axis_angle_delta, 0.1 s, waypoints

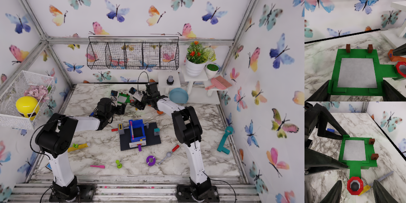R 492 39 134, 35 79 -50, 94 -31 15, 49. L 488 127 120, 87 -28 -39, -30 -95 1, 78. Camera -125 -75 881, 63 -1 -77, 0 -100 1

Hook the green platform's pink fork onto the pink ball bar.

right position: 0.1 0.5 -0.9; rotation: 0.21 0.66 -0.73 1.2; gripper: 4.9
left position: 0.0 0.0 -0.1; rotation: 0.68 0.13 0.72 0.4; gripper: 3.7
